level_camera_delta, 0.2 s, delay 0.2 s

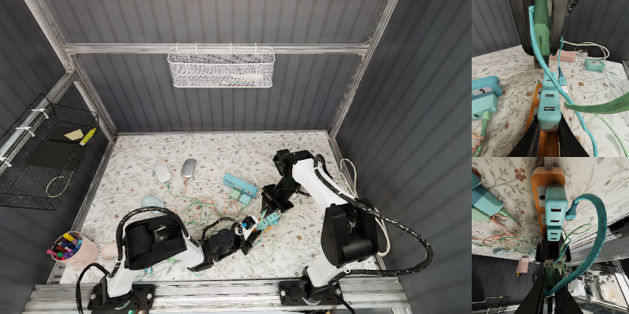R 98 737 349, -45 86 -26, 55 4 -83, 14. L 78 830 329, 80 25 54, 56 0 -83, 25. Camera 885, 0 78 63, 100 0 0

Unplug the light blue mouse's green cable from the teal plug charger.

R512496498498500497486 L494520497498501507475
